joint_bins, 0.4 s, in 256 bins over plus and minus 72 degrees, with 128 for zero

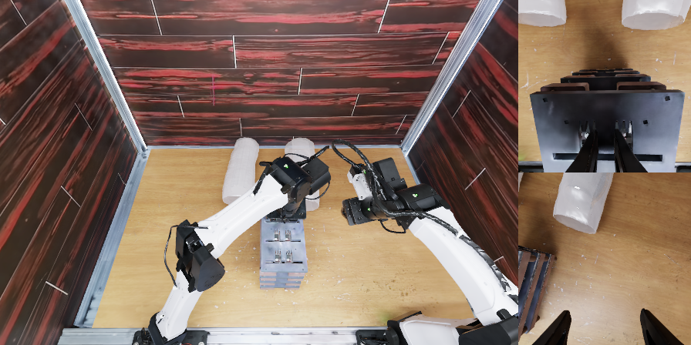R joints 20 74 75 -62 2 4, 294 -209 222, 46 12 -88, 25 -97 0, 62. L joints -52 122 132 -93 -13 -51, 285 -5 206, 24 4 -97, -1 -100 -5, 12. Camera -111 57 890, 63 0 -78, 0 -100 -1

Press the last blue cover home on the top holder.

128 128 128 128 128 128 178 128 128 128 128 128 128 0
